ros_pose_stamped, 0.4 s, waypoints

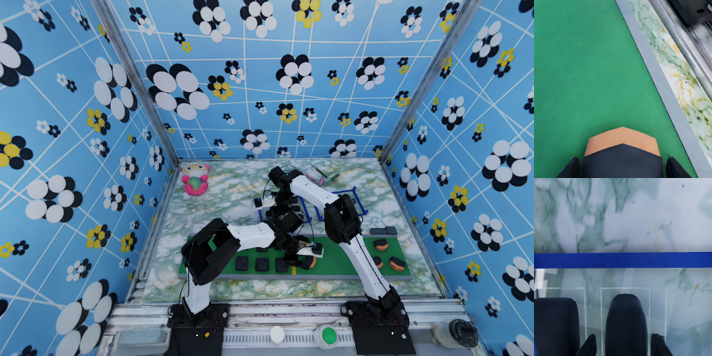R 398 36 22, -8 32 -94, 98 17 -2, 39. L 172 -85 52, -26 -65 -71, -94 35 2, 63. Camera -112 64 893, 63 0 -77, -1 -100 -1
right_pose: {position: {x: 0.3978, y: 0.0356, z: 0.0216}, orientation: {x: -0.635, y: -0.754, z: -0.101, w: 0.135}}
right_gripper: {position: 0.0387}
left_pose: {position: {x: 0.1718, y: -0.0848, z: 0.0523}, orientation: {x: 0.529, y: -0.758, z: 0.210, w: 0.318}}
left_gripper: {position: 0.0630}

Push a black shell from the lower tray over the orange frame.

right_pose: {position: {x: 0.3991, y: 0.0364, z: 0.0307}, orientation: {x: -0.634, y: -0.754, z: -0.106, w: 0.134}}
right_gripper: {position: 0.0376}
left_gripper: {position: 0.0628}
